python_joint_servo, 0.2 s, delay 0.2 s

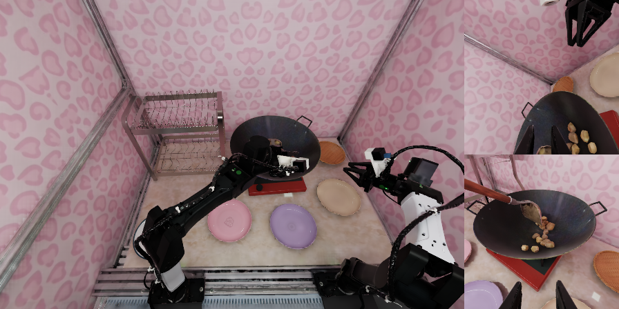R joints -37 71 61 -36 -68 -43, 319 -347 290, 75 59 -28, 62 -79 -2, 30. L joints -48 100 91 -3 19 59, 332 -134 360, 39 -90 -20, -60 -9 -80, 18. Camera -96 80 871, 66 0 -75, -3 -100 -3
right.servo_j([-0.637, 1.234, 1.058, -0.623, -1.180, -0.748])
right.gripper.move(0.030)
left.servo_j([-0.835, 1.740, 1.592, -0.052, 0.331, 1.023])
left.gripper.move(0.018)

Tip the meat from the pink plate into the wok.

right.gripper.move(0.031)
left.servo_j([-0.838, 1.735, 1.585, -0.034, 0.327, 1.021])
left.gripper.move(0.000)
